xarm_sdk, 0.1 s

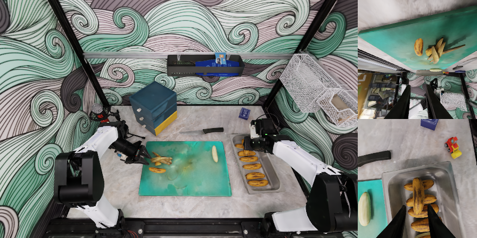R 364 -306 99, 49 -6 -87, -11 -99 0, 42. L 265 207 119, -13 -67 -73, 98 -18 -1, 28. Camera -58 58 799, 65 0 -76, 0 -100 0
right.set_servo_cartesian([364.4, -306.0, 99.3, 179.8, -29.4, -6.1])
right.set_gripper_position(380)
left.set_servo_cartesian([265.4, 206.8, 118.9, -179.2, 43.1, 80.3])
left.set_gripper_position(257)

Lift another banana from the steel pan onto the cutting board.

right.set_servo_cartesian([365.0, -311.6, 107.9, 179.9, -31.4, -4.6])
right.set_gripper_position(387)
left.set_servo_cartesian([265.4, 206.7, 118.7, -179.2, 43.0, 80.3])
left.set_gripper_position(265)
